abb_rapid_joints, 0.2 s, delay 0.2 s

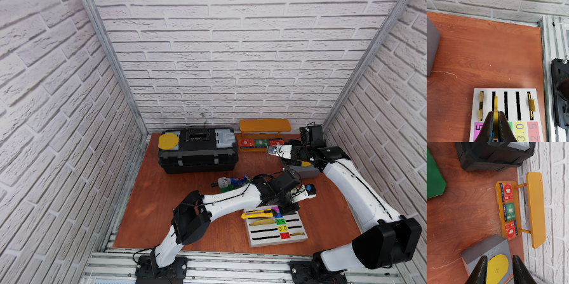R joints 12 87 83 -44 -9 -75, 407 -193 257, 62 29 -73, 78 -10 62, 27. L joints -64 120 104 -31 14 13, 205 -224 170, 6 -70 -71, -99 -12 4, 4. Camera -91 82 894, 65 3 -76, 3 -100 -2
T_ROB_R: MoveAbsJ [12.3,86.6,83.4,-43.8,-8.9,-75.1], vmax, fine, tool0;
T_ROB_R: g_MoveTo 27.0;
T_ROB_L: MoveAbsJ [-64.5,120.0,104.1,-31.4,14.3,12.6], vmax, fine, tool0;
T_ROB_L: g_MoveTo 3.8;

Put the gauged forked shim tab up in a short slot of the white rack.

T_ROB_R: g_MoveTo 26.5;
T_ROB_L: MoveAbsJ [-65.3,124.4,104.5,-27.3,11.6,12.7], vmax, fine, tool0;
T_ROB_L: g_MoveTo 0.0;
